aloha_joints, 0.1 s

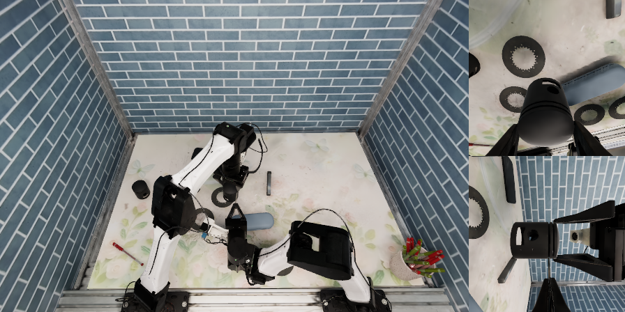R joints 76 122 51 71 75 -92, 264 55 141, 100 1 0, 0 2 100, 2. L joints -35 126 126 -92 -1 -12, 341 71 163, -1 2 -100, -38 -92 -2, 56. Camera -130 62 889, 64 0 -77, -1 -100 0
[-0.611, 2.192, 2.206, -1.602, -0.012, -0.215, 0.61, 1.320, 2.127, 0.895, 1.247, 1.303, -1.604, 0.02]

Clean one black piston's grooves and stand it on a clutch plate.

[-0.610, 2.196, 2.211, -1.603, -0.003, -0.224, 0.17, 1.324, 2.129, 0.892, 1.251, 1.302, -1.607, 0.00]
